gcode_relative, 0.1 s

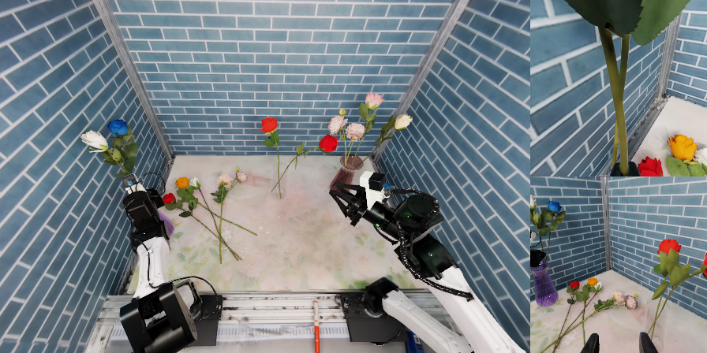R 215 -137 399, 67 74 0, 74 -67 0, 28. L 318 494 259, 82 54 -20, 55 -84 0, 4. Camera -145 73 876, 65 -2 -76, -1 -100 1

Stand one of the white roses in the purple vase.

T1 G91 G1 X0.0 Y0.0 Z0.0 A0.0 B0.0 C0.0 S27.6
T2 G91 G1 X-0.2 Y-0.3 Z-2.9 A0.0 B0.4 C-0.3 S0.0
